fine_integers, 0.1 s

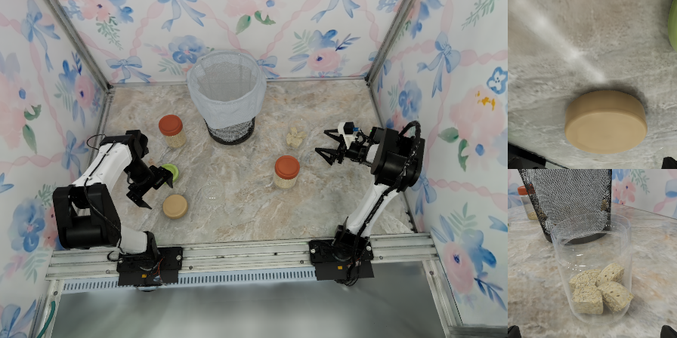R 375 -295 77, 49 86 -13, 86 -51 -11, 92. L 189 278 74, -18 -20 -96, 76 -65 -1, 92. Camera -181 -6 938, 47 -3 -88, -5 -100 1
37538,-29465,7677,-17240,-8768,-14209,9219,18929,27784,7372,27287,12650,-3825,9221

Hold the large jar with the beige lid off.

37701,-29591,7127,-17239,-9419,-14686,9342,18900,27782,7385,27288,12645,-3812,9357
